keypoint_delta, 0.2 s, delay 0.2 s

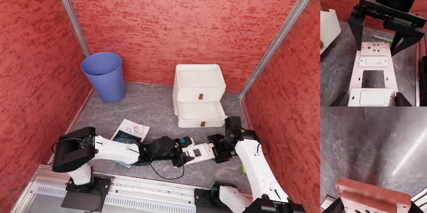R 270 693 280, -19 96 19, 22 23 -95, 70. L 154 668 262, 90 38 19, 23 -5 -97, 56. Camera 821, 2 78 62, 100 -2 0

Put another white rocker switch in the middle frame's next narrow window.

R500500500504504484496496516 L498513499490503539509499459
